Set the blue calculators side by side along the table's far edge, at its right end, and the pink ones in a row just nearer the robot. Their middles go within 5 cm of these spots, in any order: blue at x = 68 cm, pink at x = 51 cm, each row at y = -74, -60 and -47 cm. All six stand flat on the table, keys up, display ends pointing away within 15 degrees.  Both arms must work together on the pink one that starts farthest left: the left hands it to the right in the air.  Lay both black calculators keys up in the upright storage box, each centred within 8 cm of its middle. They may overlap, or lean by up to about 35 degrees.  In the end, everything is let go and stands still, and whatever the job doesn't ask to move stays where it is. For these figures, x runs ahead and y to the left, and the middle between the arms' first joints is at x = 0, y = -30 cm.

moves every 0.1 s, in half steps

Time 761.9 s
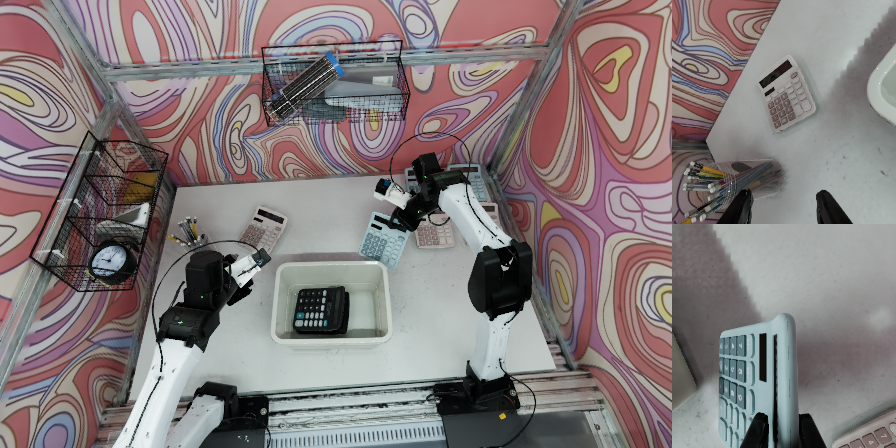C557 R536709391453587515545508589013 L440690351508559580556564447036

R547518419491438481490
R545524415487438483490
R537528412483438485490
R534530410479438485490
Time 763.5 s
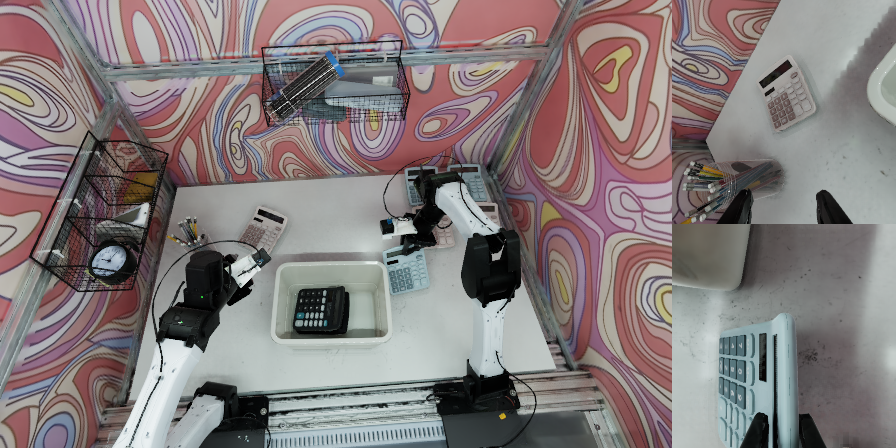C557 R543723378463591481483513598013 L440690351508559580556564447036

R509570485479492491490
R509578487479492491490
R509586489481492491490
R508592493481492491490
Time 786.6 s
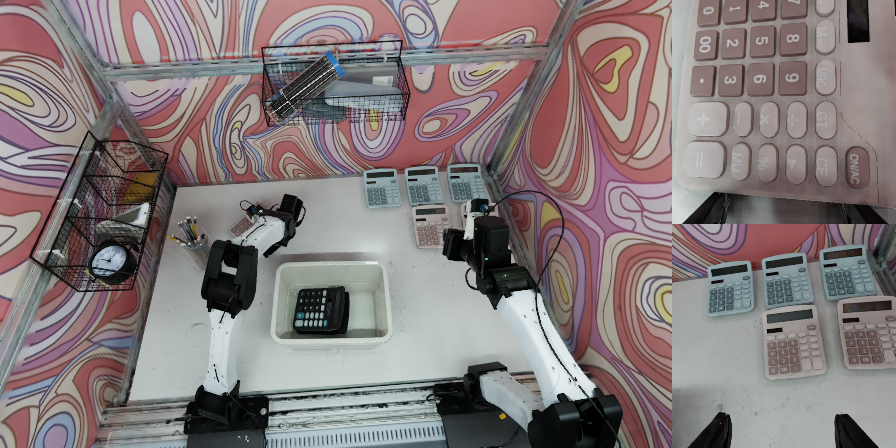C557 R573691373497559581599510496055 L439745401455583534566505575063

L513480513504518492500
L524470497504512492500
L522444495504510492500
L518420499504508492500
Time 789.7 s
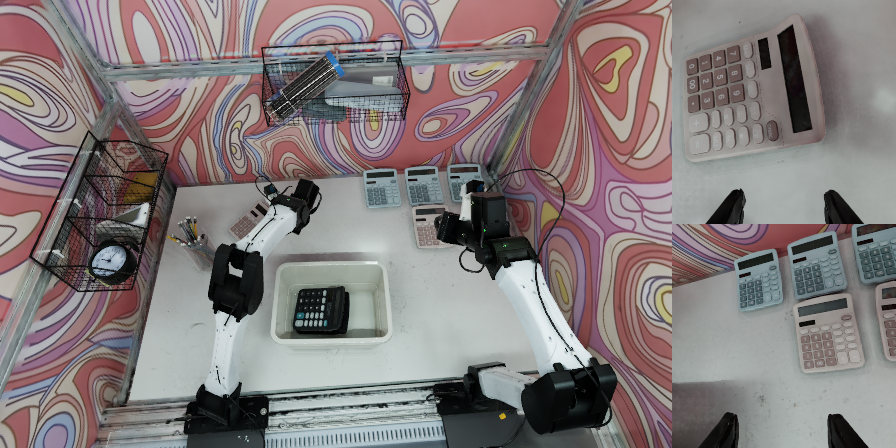C557 R565686378482569570596529496047 L451729405453578542579516559044

R434504490453492545500 L513504515480518561500
R433502488453492545500 L511500517482518561500
R433500486453494545500 L507496518482518563500
R433498484451494545500 L505496516482518563500
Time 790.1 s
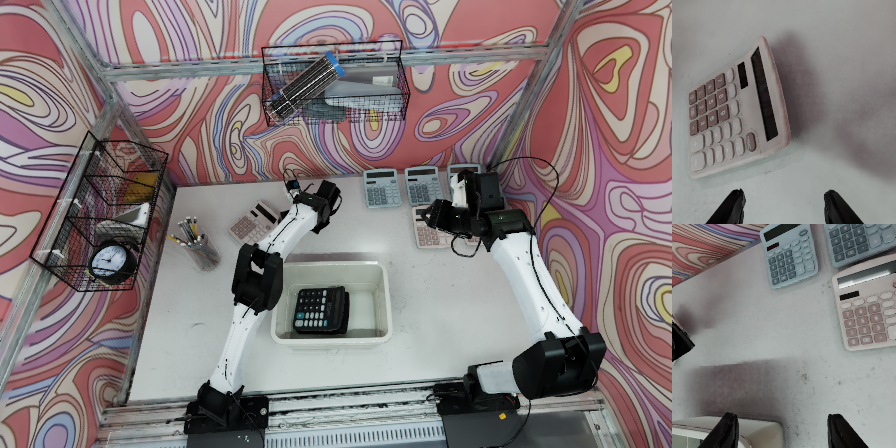C557 R556684380465575556588547492047 L457729410440567544578539549044

R433496484451494545500 L499498512480518563500
R433494484449494545500 L495502510478518563500
R431494482449494543500 L488500503483512549500
R431492482449494543500 L482500497488506533500
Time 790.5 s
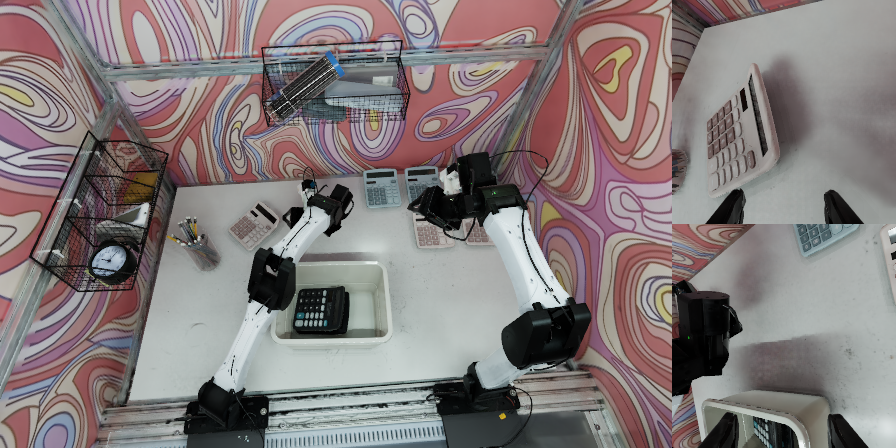C557 R546682382449576540577561483047 L459729413430555546571559538044

R433490482449494543500 L480498493493502522500
R435486482449494543500 L484498495495500516500
R453492479460496534500 L486498497497500512500
R455492477462494532500 L488492499500500508500
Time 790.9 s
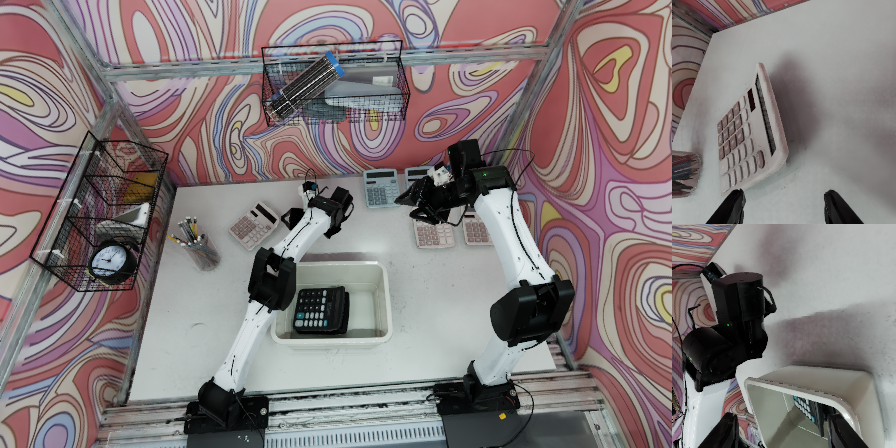C557 R538679383435572526566570473047 L458730412427552545568564536044

R459492477462494530500 L492494500500498506500
R459488485464494528500 L494496500
R469496484471496522500 L496496502
R473500482473496518500 L496506500
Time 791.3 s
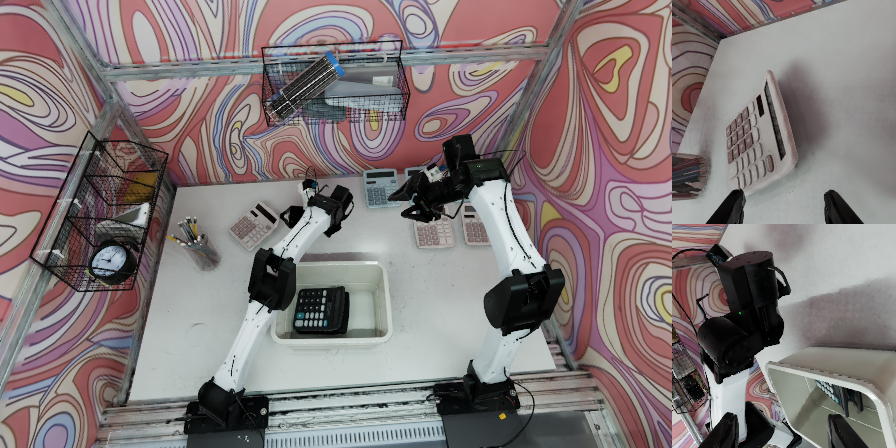C557 R534677383428567517559573466047 L457727412427550546567565536044

R475498482475496518500 L498514498
R475496488477496519500 L500516498
R475500488477496519500 L500514498
R477500489477496517500 L500506500
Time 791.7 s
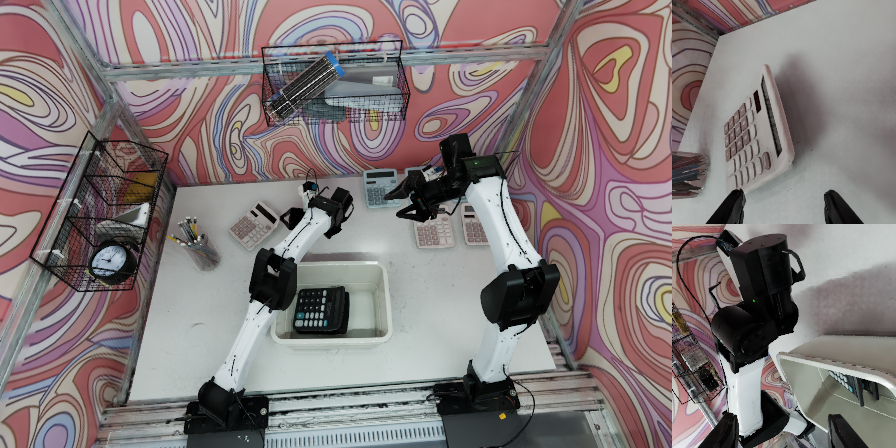C557 R530677383423562512554574461047 L457729412426550545566566535044

R477498489477496517500
R481498489481498513500 L502496502
R487500487483498511500 L502496502
R493502488488498507500 L502496502
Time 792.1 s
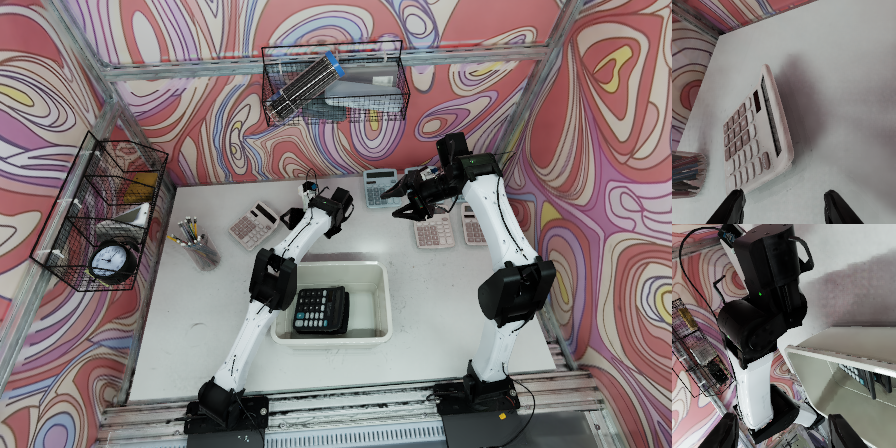C557 R528676383420560509551575458047 L457729412426550545566566536044

R495502490490498505500
R495504490490498505500
R497504490490498505500
R496506492492498504500
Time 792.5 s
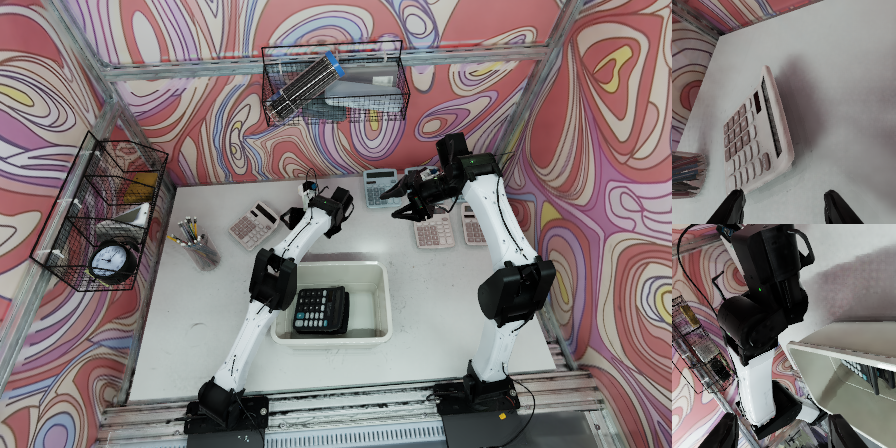C557 R528676382419558507550575456047 L457729412426550545566566536044

R498506496494498502500
R500504498
hold
hold
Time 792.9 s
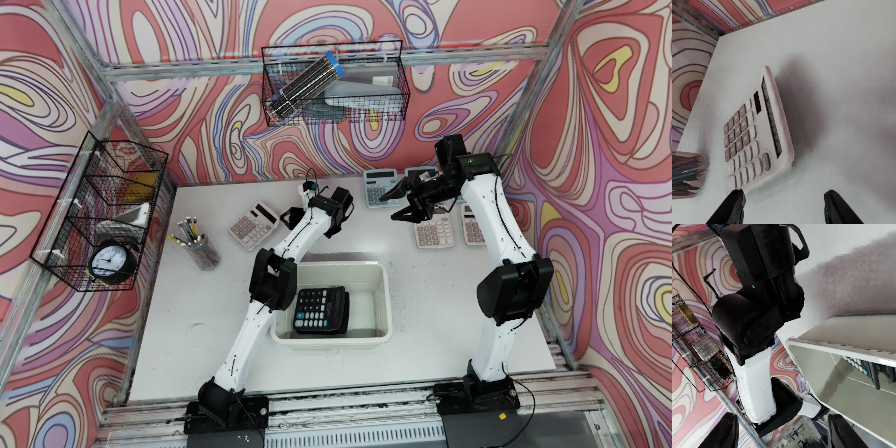C557 R527677381419558504550573454047 L457729412426550545566566536044

hold
hold
hold
hold
hold
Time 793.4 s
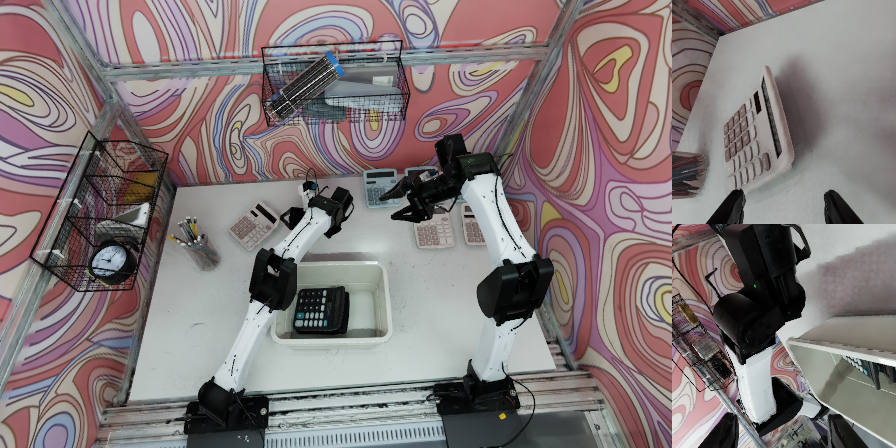C557 R527676381419558505550574454047 L457729412426550545566566536044

L486518499
L472536500502502498500
L457542507
L452516527510502495500
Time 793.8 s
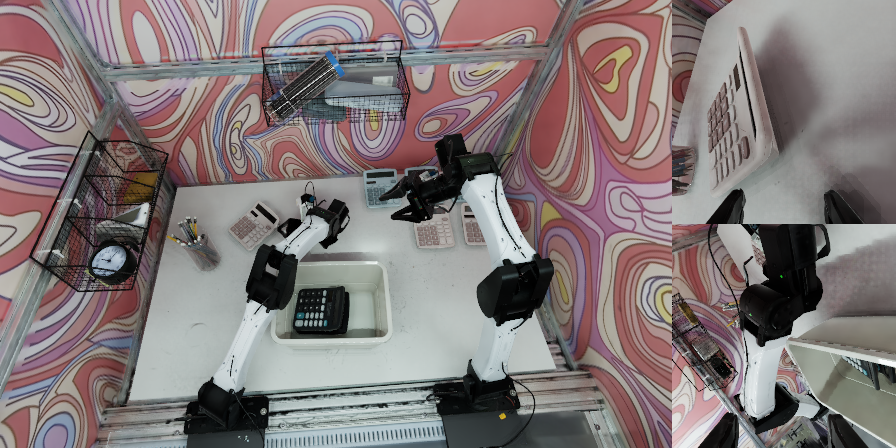C557 R527676381419558505550574455047 L453741409424551541564571531044

L461482548521502489500
L467476546519502489500
L474480538512502493500
L478486531508504495500
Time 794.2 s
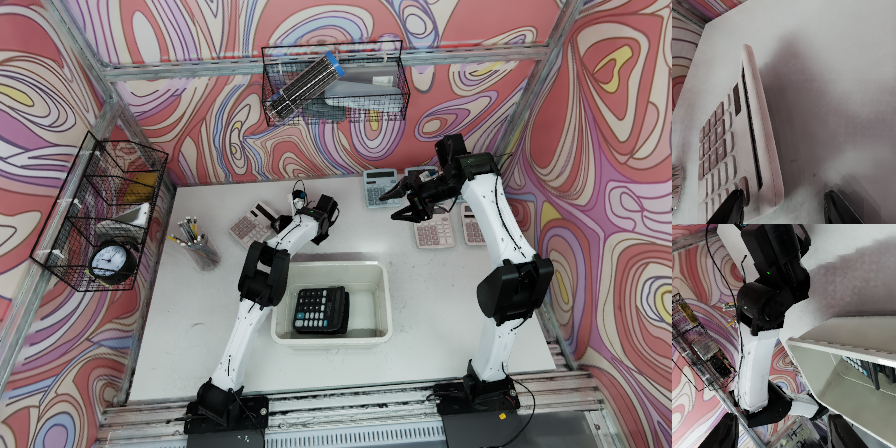C557 R527676381419558505550574455047 L447741414425550544566567535044

L480488525506504496500
L479494521
L483492513
L488492507
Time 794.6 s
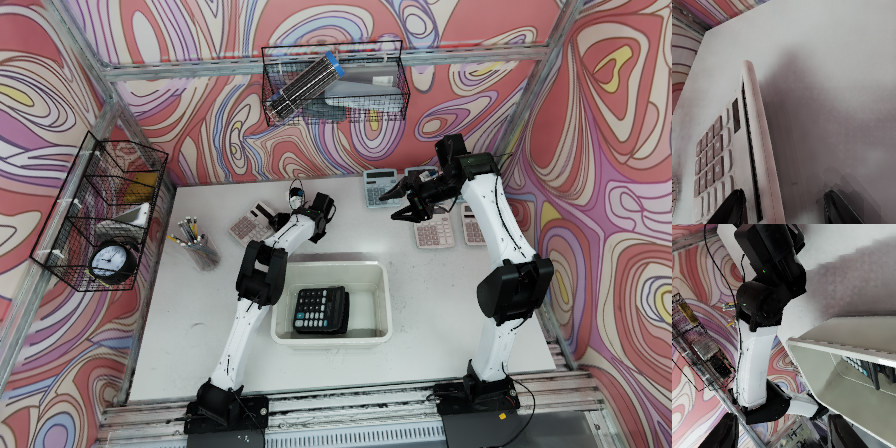C557 R527676381419558505550574455047 L445742417426549546566566536044

L490492503
L492492502
L492492502
L492492500
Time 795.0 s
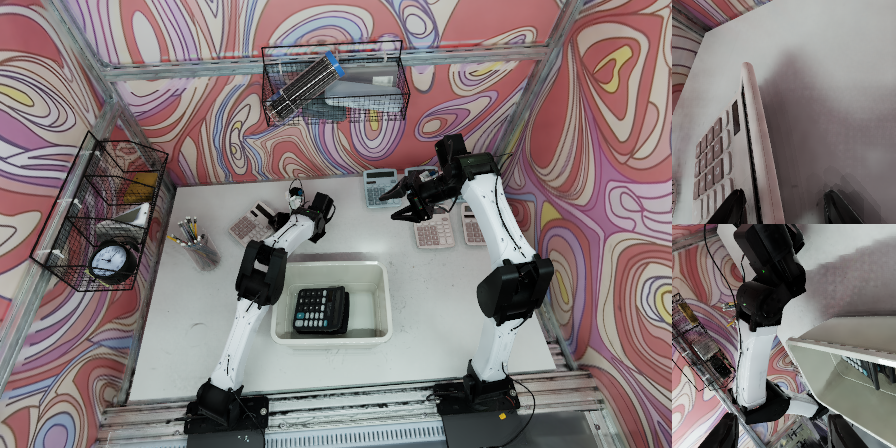C557 R527676381419558505550574455047 L445742417426549546566565536044

L492492500498500496460
L494492500498500498460
L500496502500500496477
L508510500498502494482
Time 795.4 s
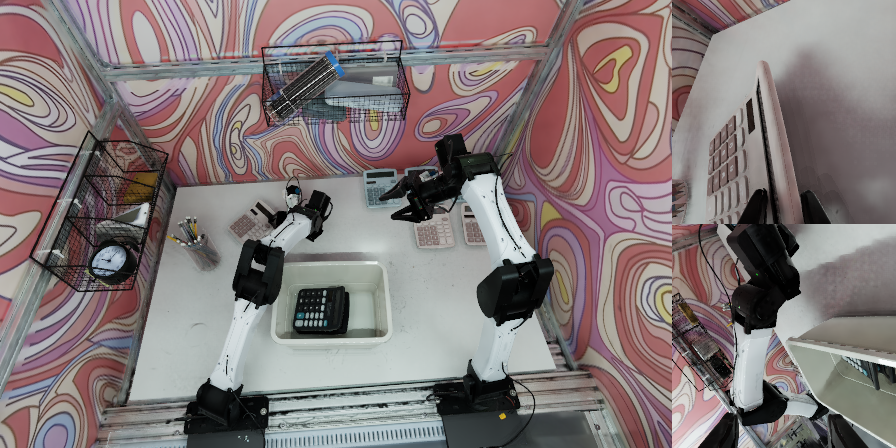C557 R527676381419558505550574455047 L443739417425548546565566536018

L508508500500502496482
L508508500500502496482
L508490500
L506470500
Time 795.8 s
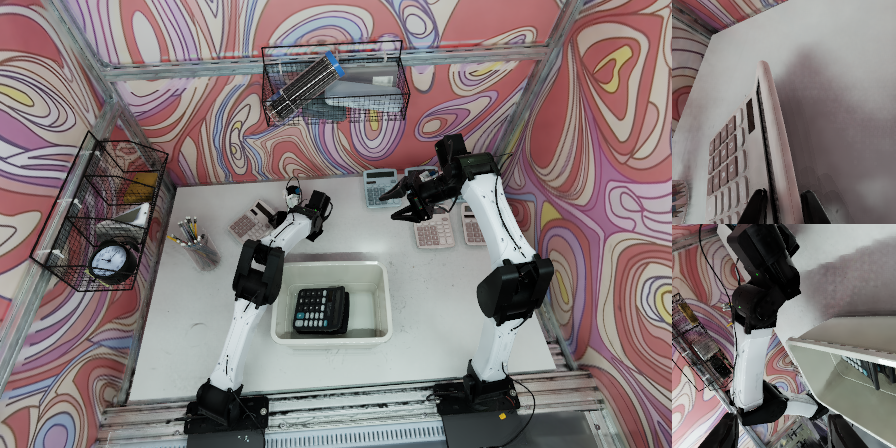C557 R527676381419558505550574455047 L443739417425549546565567536018

L506446500
L506422502
L506426504
L502434504508498500490
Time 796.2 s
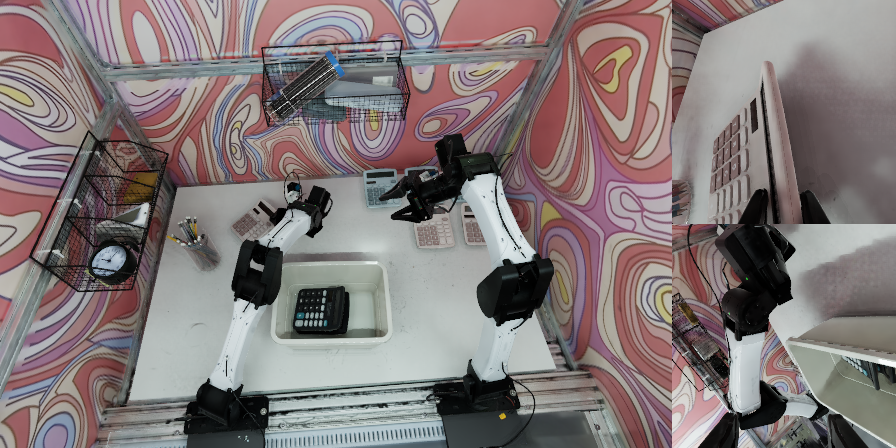C557 R527676381419558505550574455047 L445737417429554545569565532018

L496444502508496504490
L494450502510496507490
L494450504512496507490
L494452504512496507490
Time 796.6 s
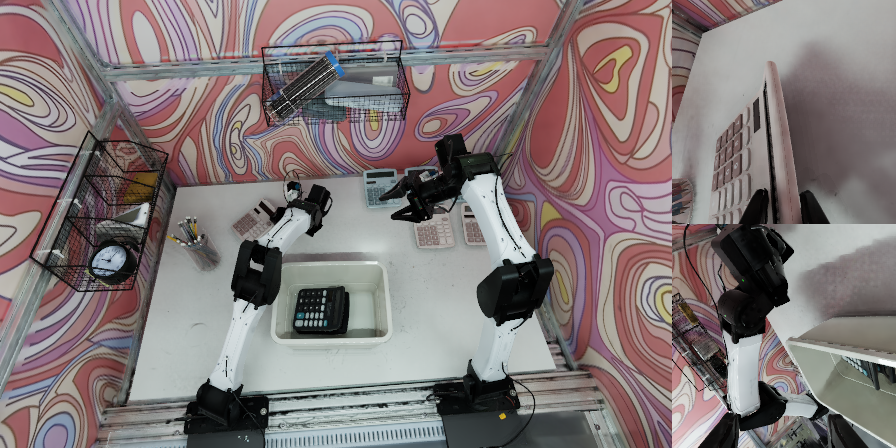C557 R527676381419558505550574455047 L445736417429555545570564531017

L494454506512496507490
L494458506510496507490
L494466504507496508490
L494474502505498508490
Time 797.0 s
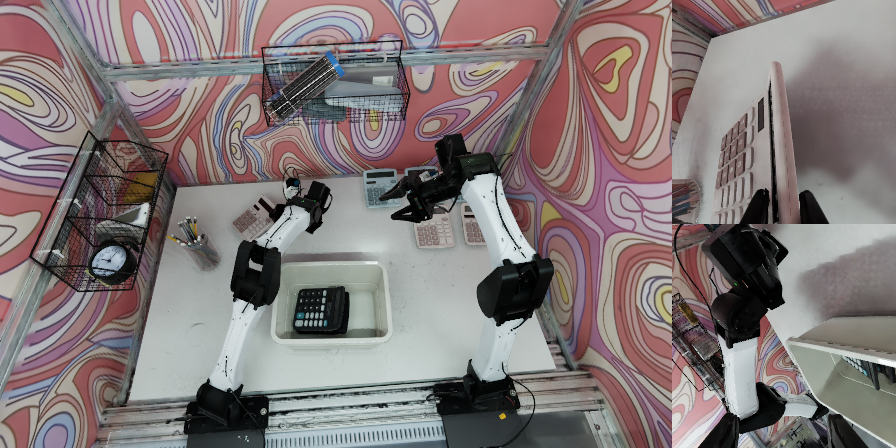C557 R527676381419558505550574455047 L445731417429553546569563535017

L496486500504498508490
L496494500
hold
L500504500
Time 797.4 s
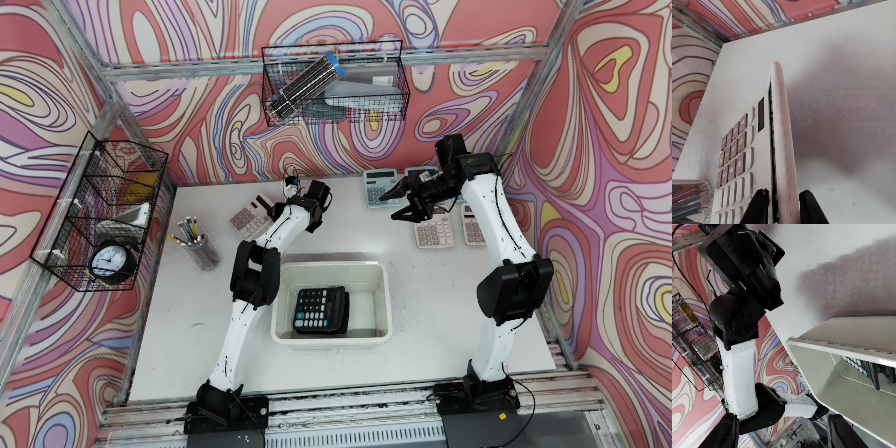C557 R527676381419558505550574455047 L444729417427550546567565537017

L502506500
L502506500
L500508500
L500506500
L500506500
L502506500
L502506500
L500506500
L500506500
L500506500
L502506500
L527490488494514496490
L552472475488528493490
L574454464487540489490
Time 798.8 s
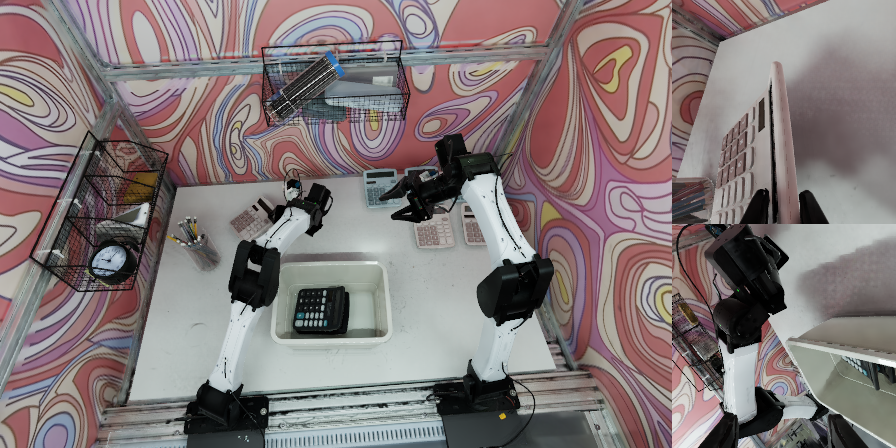C557 R527676381419558505550574455047 L446730414429552547568568528017

L594430468491548483490
L600420472497552482490
L596430470497554484490
L590448469497554486490
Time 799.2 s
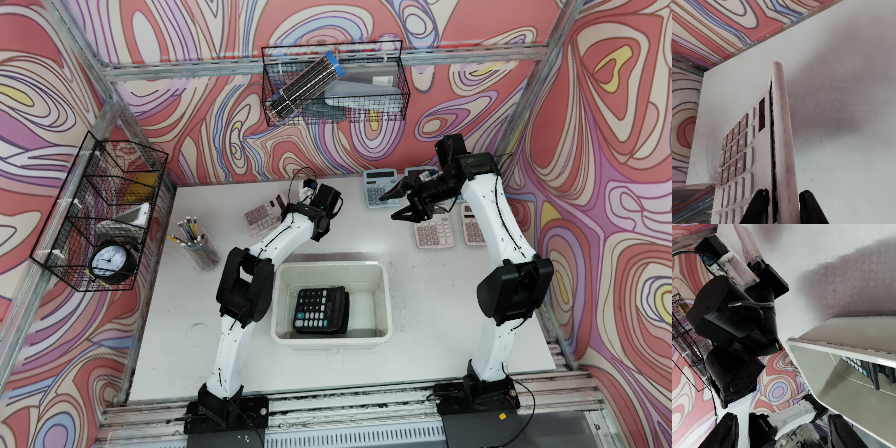C557 R527676381419558505550574455047 L459718407444557560576565509017

L588458469497554488490
L569472482499542488490
L571468482503542488490
L577464479505546488490
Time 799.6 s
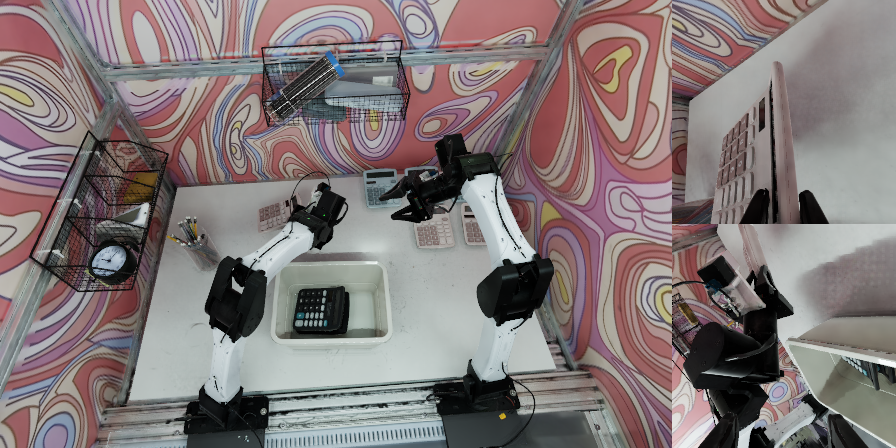C557 R527676381419558505550574455047 L468713402459560568577563491017

L563470482505538490490
L575462479509542489490
L582456477511546487490
L565468480509538489490
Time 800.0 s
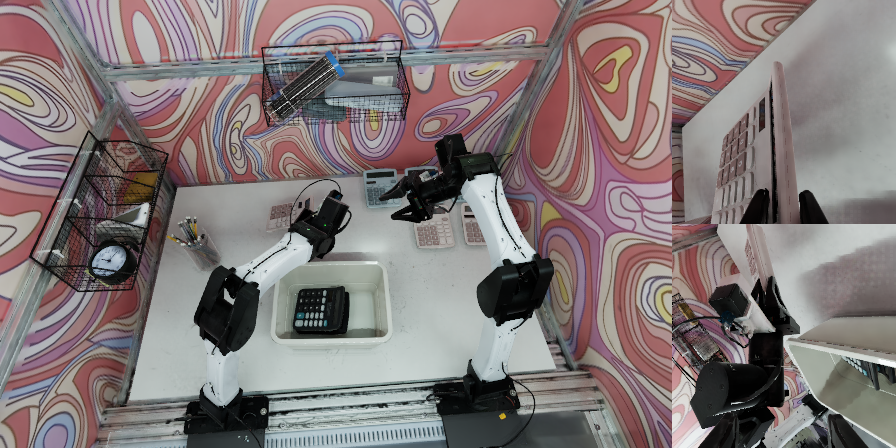C557 R527676381419558505550574455047 L476710397472560575574563477017

L573462478513542489490
L582458475515546487490
L590460463517552489490
L601454460519556489490
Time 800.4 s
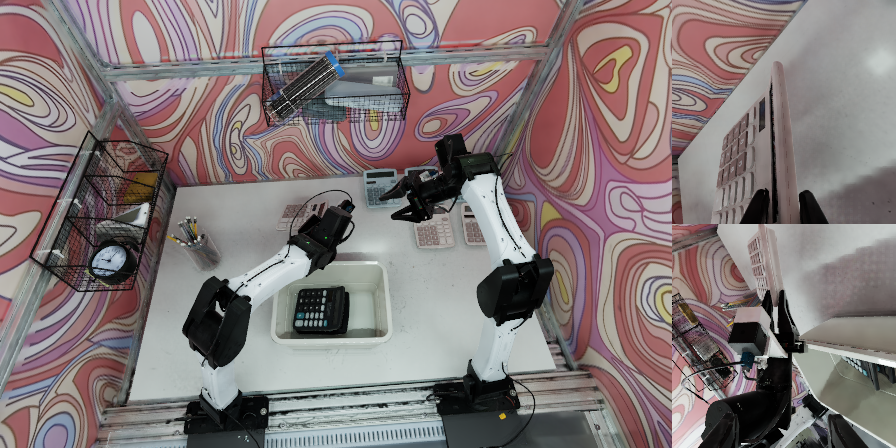C557 R527676381419558505550574455047 L484707390487558580568564464017

L605450458523558487490
L603452456525558487490
L597456456525556487490
L591458461525550487490
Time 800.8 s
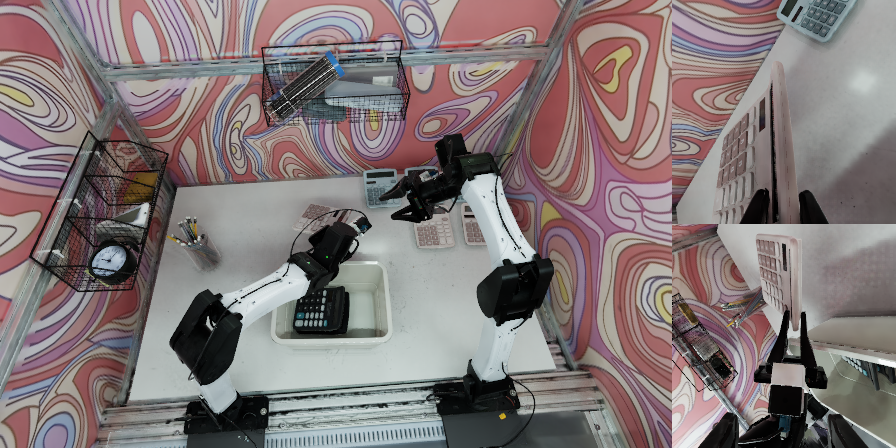C557 R527676381419558505550574455047 L495705382507553584557567453016

L582458469523544487490
L563460482519532485490
L555462483517528485490
L549464483517526485490
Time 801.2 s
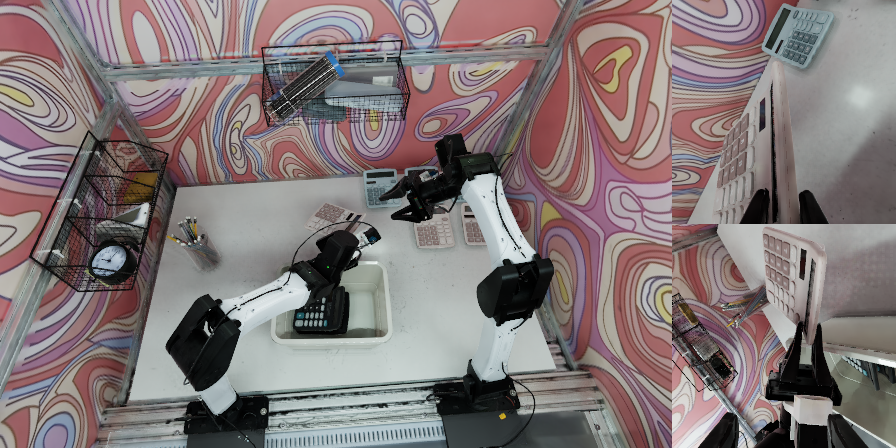C557 R527676381419558505550574455047 L501704378517549585550570449016

L547466481515526485490
L547466481515524485490
L545466483513522485490
L543466483513522483490
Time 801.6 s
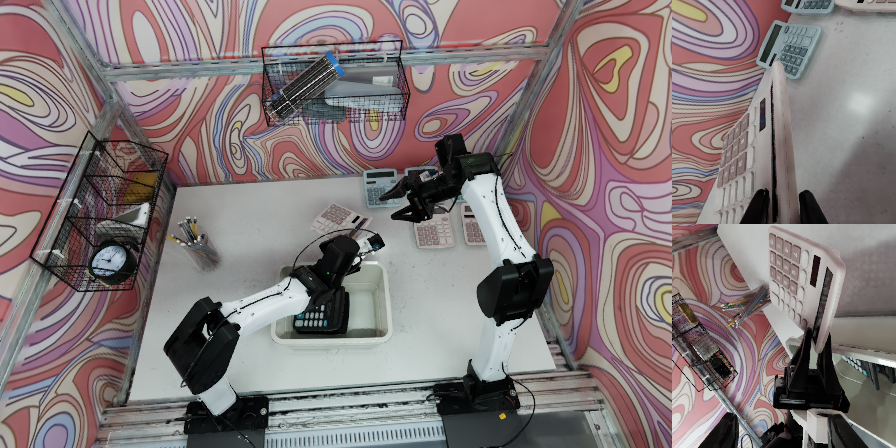C557 R527676381419558505550574455047 L504704376523547585546572448016

L541468482513522483490
L539468482513522485490
L539466486511518485490
L535464490511516483490
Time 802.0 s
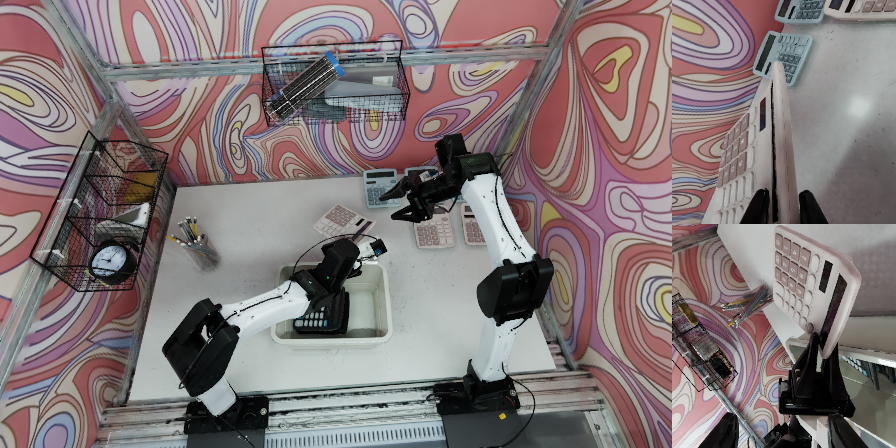C557 R527676381419558505550574455047 L506704374526546585544573447016

L530466494509514483490
L528466496509512483490
L526468496509512485490
L526468496509512485490
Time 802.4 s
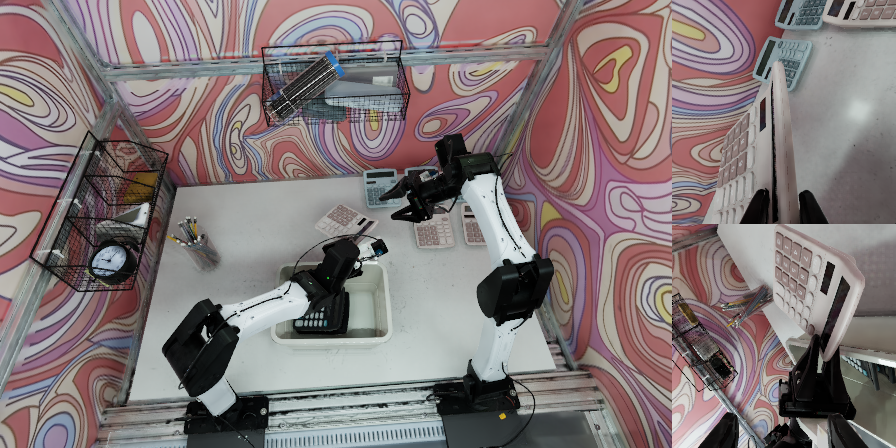C557 R527676381419558505550574455047 L507703374529545585544572447016

L522470495507510484490
L518476497507508488490
L512484499504504492490
L506494500
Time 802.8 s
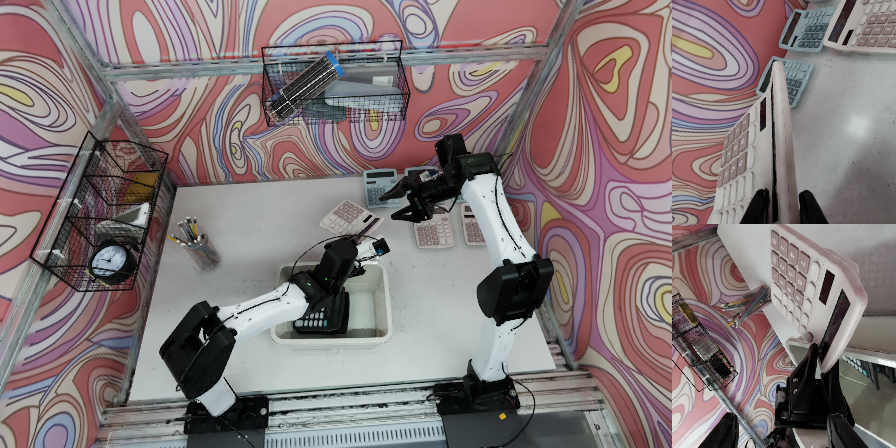C557 R527676381419558505550574455047 L510699373535540585546571447016

hold
L498504502
L498506500
L498506500
L498506500
L498504502
L498504502
L498504502
hold
L498504500
hold
L498504502
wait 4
R500520500498500502500
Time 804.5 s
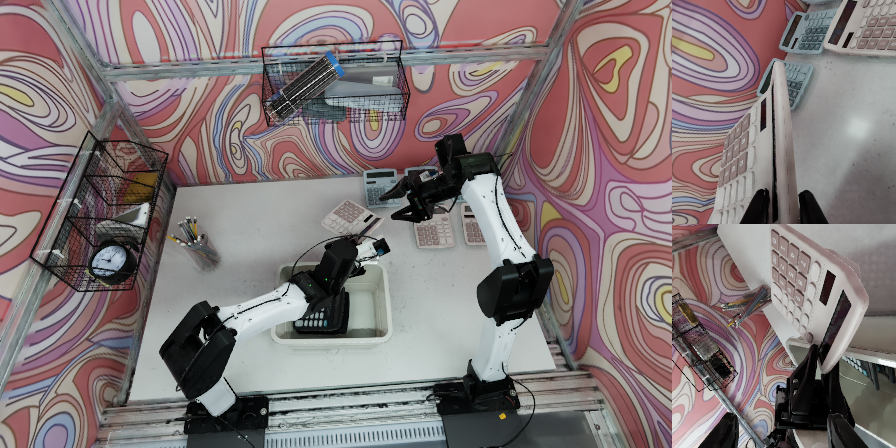C557 R527676381419558505550574455047 L510699373535540585546571448016

R500540498
R500560496496500504500
R498562496496500504500
R492554500500500506500
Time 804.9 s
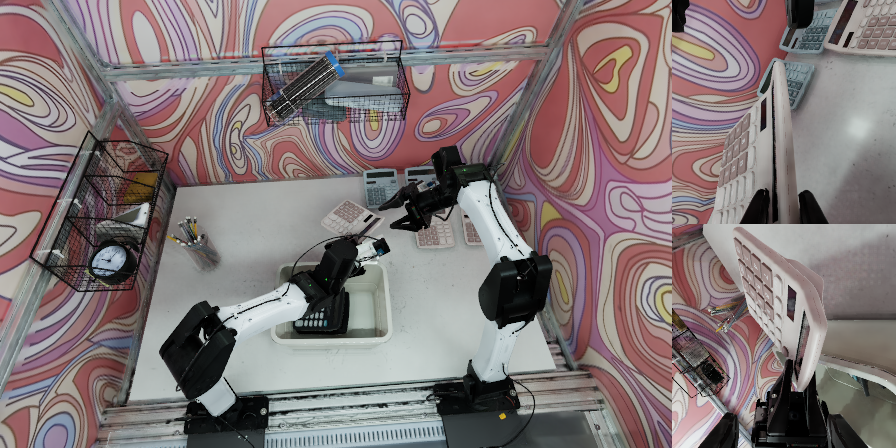C557 R528687381419559502551572452047 L510699373535540585546572448016

R486548499500500508500
R476540499499500510500
R470534500499498510500
R470516498501498510500
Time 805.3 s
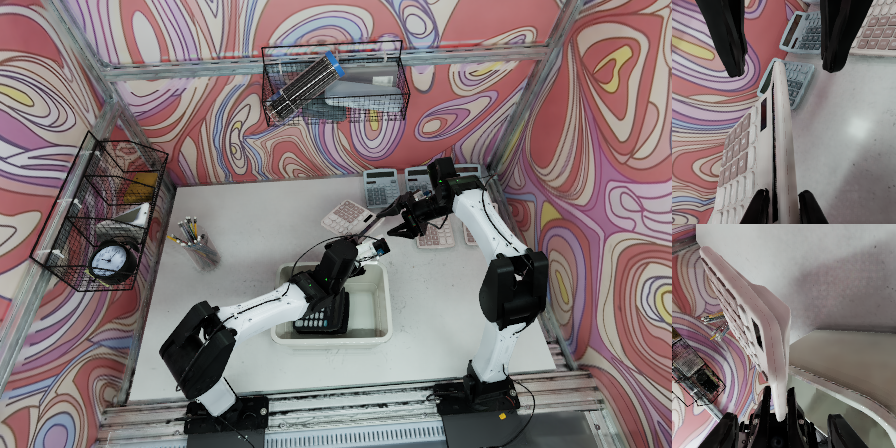C557 R526695381419558503549572451047 L510699373535540585546572448016

R464508496502496508500
R466510494500498508500
R470508492498498506500
R473510490498498506500
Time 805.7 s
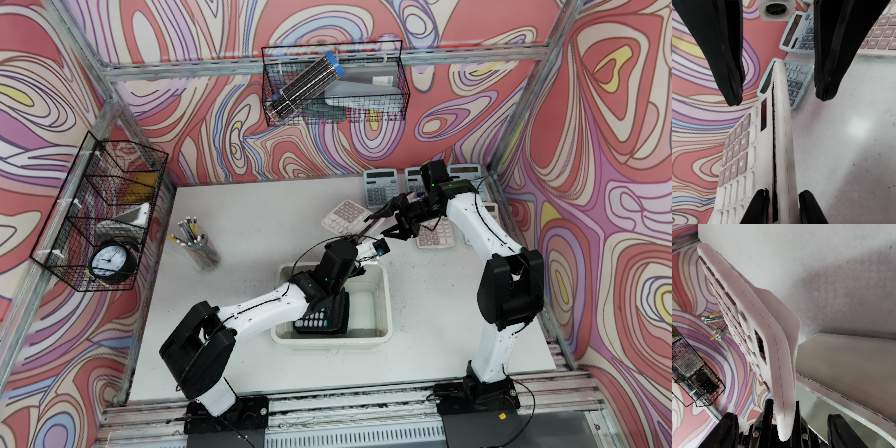C557 R522697382418557503549573452047 L510699373535540585546572448016

R475508490
R477510491
R479508491
R481506491
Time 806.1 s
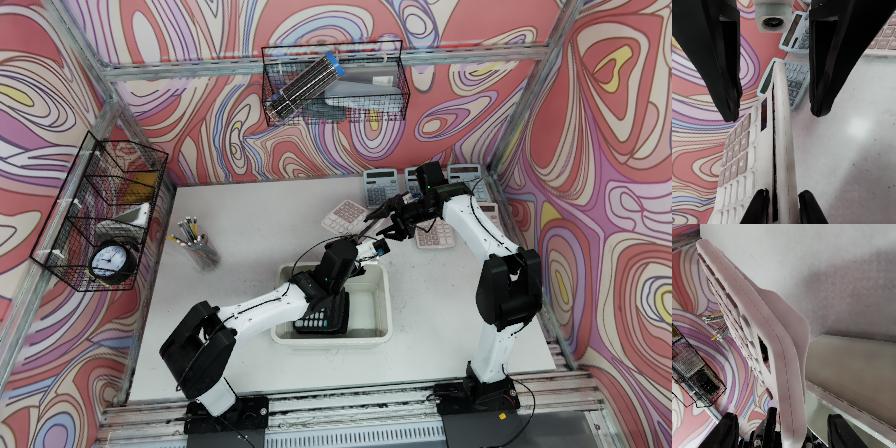C557 R520698382417556504548574453047 L510699373535540585546572448016

R481510491
R481514489
R485510489
R489508491
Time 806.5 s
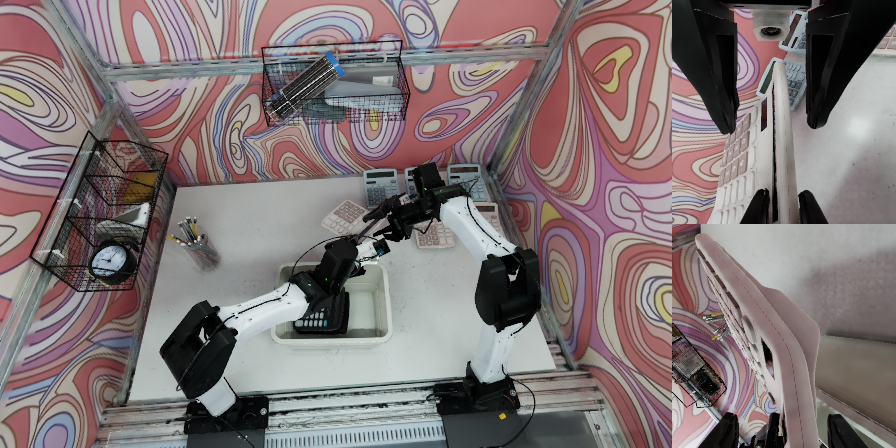C557 R518698382417555503547574453047 L510699373535540585546572448016

R493508492
R493508490
R495508490
R495508490
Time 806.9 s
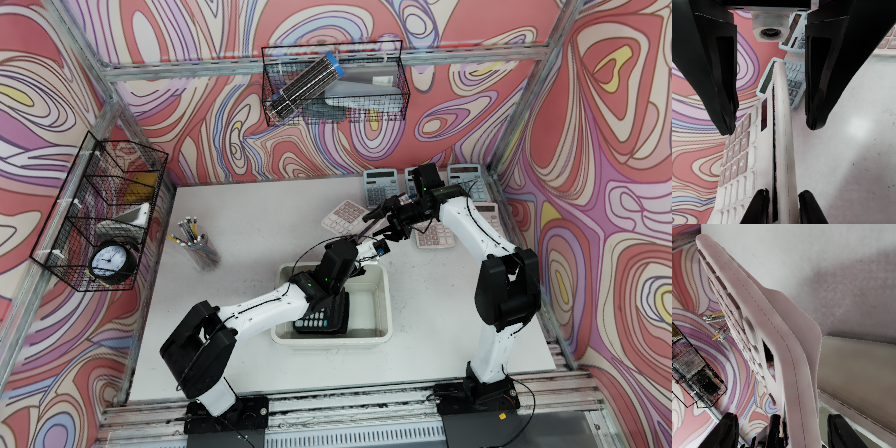C557 R518698382417555504547574453047 L510699373535540585546572448016

R495506490496498500460
R496502494498498500460
R498502496498500500473
R498498498500500500487
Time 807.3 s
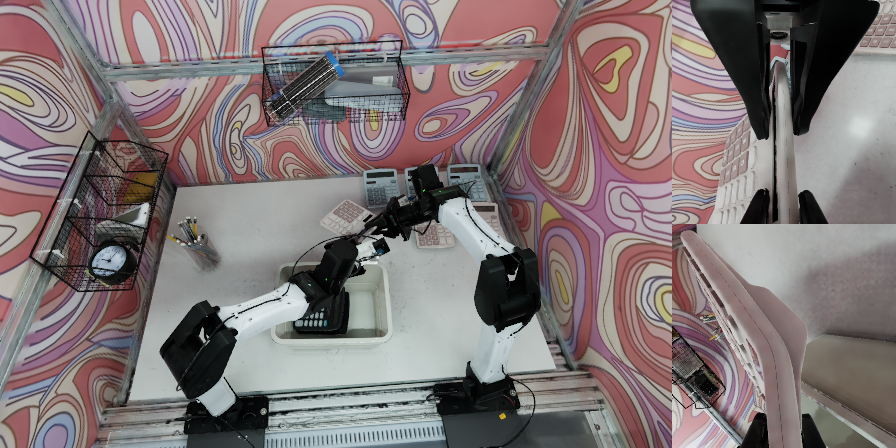C557 R517700381417556503548573452013 L510699374534540585546572448016

R498498498500500500487
R498498498500500500487
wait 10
L500498498500502500521
L500500498500502500521
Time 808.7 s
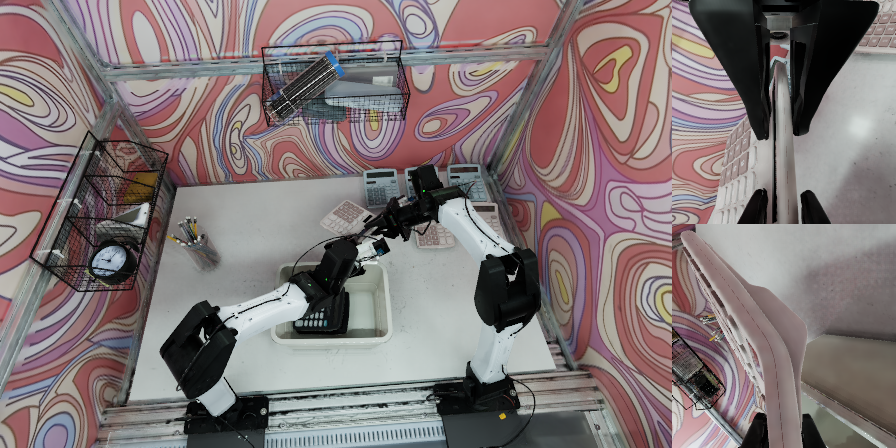C557 R517700381417556502548573451013 L510699373534540585546572448027

L500500498500502500517
R506498502
R510498507
R508498506
R506498504 L489490479
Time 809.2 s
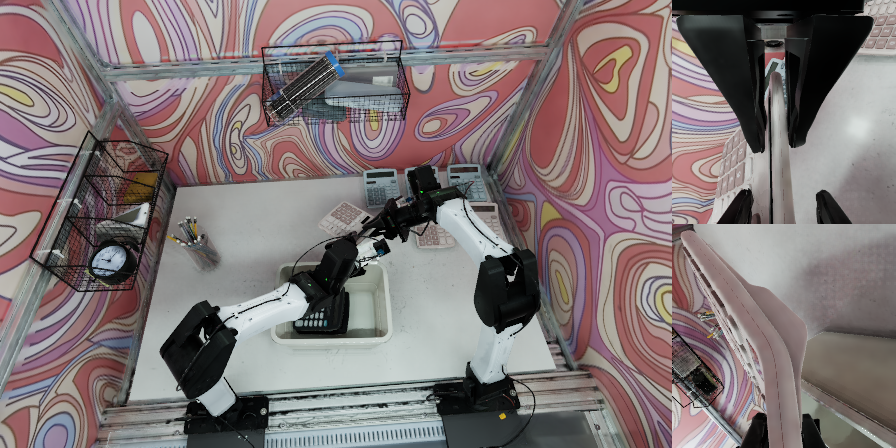C557 R516700380417556501548573452013 L510700373535540585546572447035

R504498504 L480480459
R504498504 L457470445500496500500
R504500504 L442456440498492498500
L446466461498490498500
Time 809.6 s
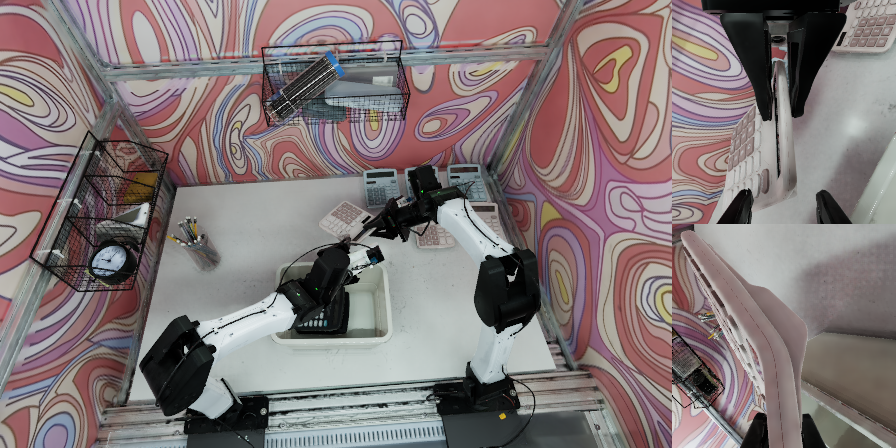C557 R517700380417556502548573451013 L505694366536539585546572448035

R512498505510496495490 L433484482494486500500
R521496509519492487490 L420504497490482503500
R527496512525492482490 L410512500488482505500
R533492514531490478490 L400502504488480503500
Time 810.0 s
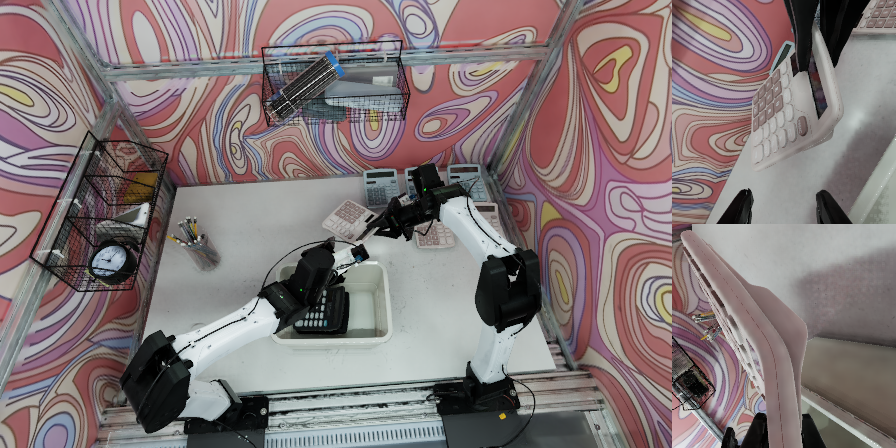C557 R519700381420560504553573457013 L495692365530541586549571450035

R533496512534486476490 L402496500488482501500
R534496508532486476490 L408500496488484501500
R534494508532484474490 L410504494486484501500
R536494504532482474490 L408508494484486501500
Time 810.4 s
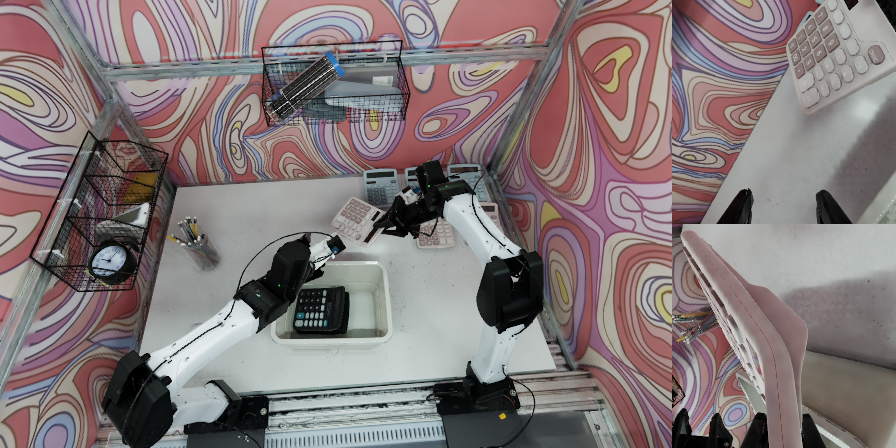C557 R524700382426567507563572471013 L480689367522543588553570453035

R534492504532482474490 L414508495486486499500
R538494502534478470490 L440512492488490499500
R542496501536474466490 L473514488490496499500
R546496499536470464490 L493518490490500501500
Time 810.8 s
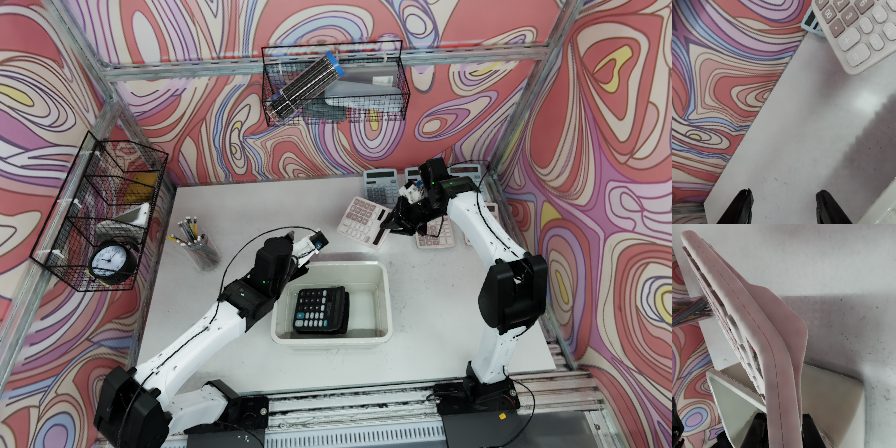C557 R529700382435575510574566488013 L472689367518545587556568453035

R550498497536468462490 L493516492492500502500
R550498495534464462490 L492510494
R551500493533462460490 L492508496
R549500491531460460490 L492506496
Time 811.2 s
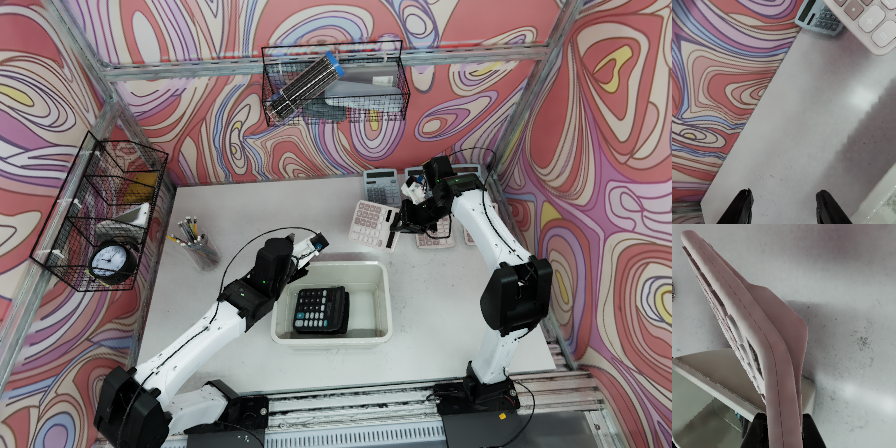C557 R536700381446583512584553511013 L472690366518547586555568451035

R549502489529460460490 L494504498
R549502487527458460490 L496500498
R549502487525458459490
R549502487523456459490
